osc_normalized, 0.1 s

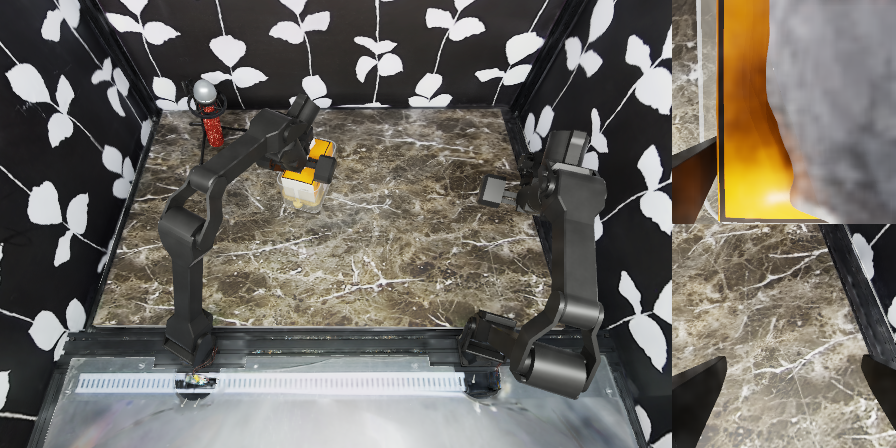R 266 -386 199, 48 -14 -87, -29 -96 0, 86. L 415 86 110, 29 -9 -95, -30 -95 0, 86. Camera -152 -13 859, 49 1 -87, 0 -100 -1

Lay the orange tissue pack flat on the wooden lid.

[0.000, 0.000, 0.000, 0.000, 0.000, 0.000, -1.00, -0.003, 0.000, 0.038, 0.000, 0.000, 0.000, -1.00]
